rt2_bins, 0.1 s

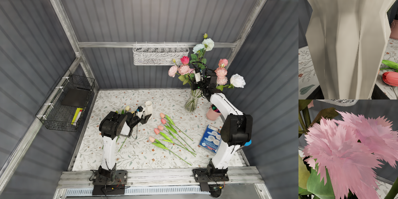R 572 -259 280, 89 27 -35, 33 -94 10, 3. L 424 75 79, 63 -77 -9, -77 -63 2, 61. Camera -110 74 887, 64 -1 -77, -2 -100 0

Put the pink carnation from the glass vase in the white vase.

0 131 128 139 131 127 127 255 128 128 128 128 128 128 109
